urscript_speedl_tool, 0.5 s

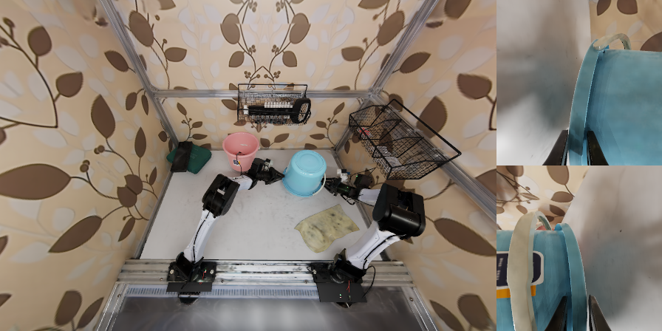R 413 719 469, -70 31 65, 40 92 -1, 17. L 193 729 507, 94 30 14, 31 -95 -9, 17. Camera 798, 0 78 63, 100 0 0

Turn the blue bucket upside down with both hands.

speedl(in_tool([-0.005, 0.047, 0.014, 0.00, 0.00, 0.02]), a=5) # right
rq_move(214) # right
speedl(in_tool([-0.004, -0.045, 0.017, 0.01, 0.00, -0.02]), a=5) # left
rq_move(214) # left
